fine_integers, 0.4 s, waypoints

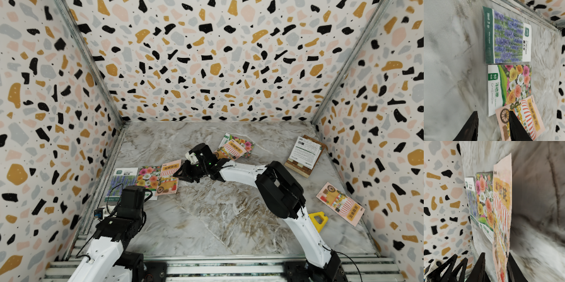R 355 200 61, 4 85 -52, -2 -52 -85, 24. L 217 347 92, 58 34 -74, 79 1 62, 34. Camera -55 61 795, 64 -2 -77, -1 -100 1
35491,19980,6121,-21194,428,-363,2366,21659,34697,9184,18066,20562,10020,3357

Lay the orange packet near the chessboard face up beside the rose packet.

35198,18185,3699,-21042,300,-382,3395,21663,34699,9193,18062,20560,10033,3432
